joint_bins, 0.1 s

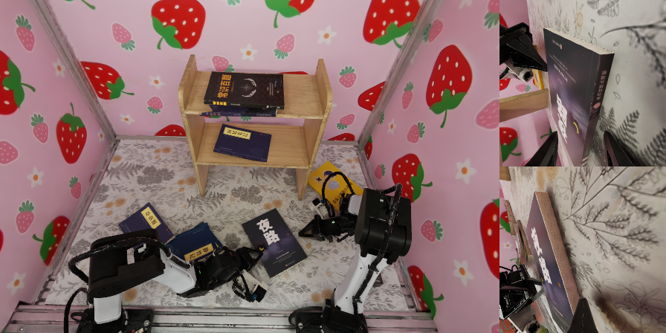R joints -16 112 55 -48 -49 -22, 279 -255 19, 5 77 -63, 1 -63 -77, 0. L joints -70 112 36 44 -14 82, 187 -91 28, 51 -70 -51, -30 41 -86, 44. Camera -120 -62 872, 64 0 -77, 1 -100 1

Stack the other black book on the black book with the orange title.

128 128 128 128 128 129 0 128 128 128 128 128 128 118
